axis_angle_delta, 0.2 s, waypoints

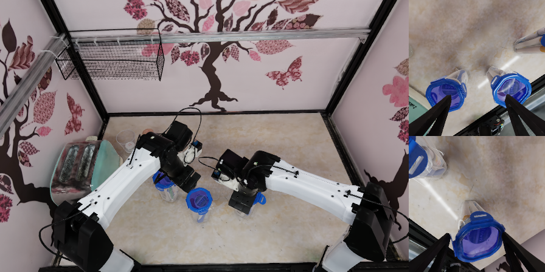R 227 -69 150, 25 -3 -97, 86 -46 23, 86. L 270 135 188, 19 -17 -97, -65 -76 1, 91. Camera -125 51 882, 64 1 -77, -1 -100 -2

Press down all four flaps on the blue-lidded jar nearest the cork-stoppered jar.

right position: -0.3 -0.1 -0.1; rotation: -0.06 0.99 0.11 1.4; gripper: 8.5
left gripper: 9.2
